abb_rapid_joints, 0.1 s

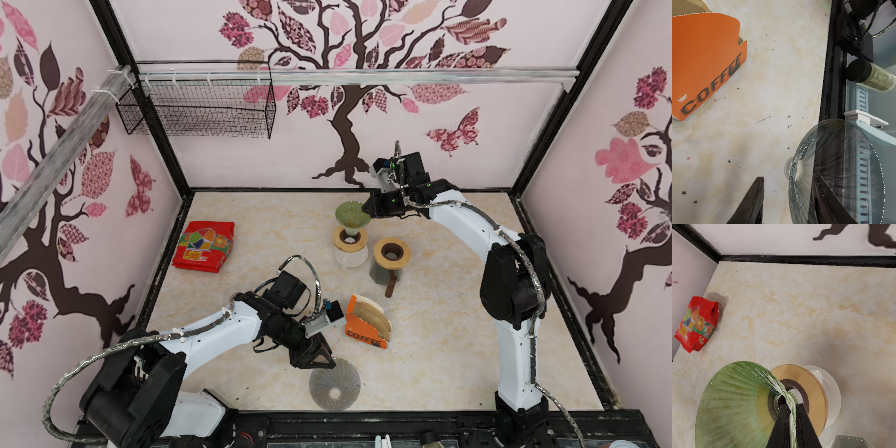R joints 23 122 108 -33 -22 13, 499 -28 187, 44 59 -68, 42 -80 -43, 7. L joints -33 76 36 -34 45 28, 137 76 88, -20 -70 -69, -87 -19 45, 32. Camera -152 57 885, 65 0 -76, 0 -100 0
T_ROB_R: MoveAbsJ [22.9,122.0,108.1,-33.3,-22.1,13.4], vmax, fine, tool0;
T_ROB_R: g_MoveTo 6.5;
T_ROB_L: MoveAbsJ [-33.2,75.9,36.5,-33.7,44.7,28.0], vmax, fine, tool0;
T_ROB_L: g_MoveTo 32.5;

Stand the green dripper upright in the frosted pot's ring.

T_ROB_R: MoveAbsJ [23.0,124.9,107.4,-32.2,-21.6,13.1], vmax, fine, tool0;
T_ROB_R: g_MoveTo 44.1;
T_ROB_L: MoveAbsJ [-33.3,76.2,36.4,-33.9,44.6,27.9], vmax, fine, tool0;
T_ROB_L: g_MoveTo 27.2;
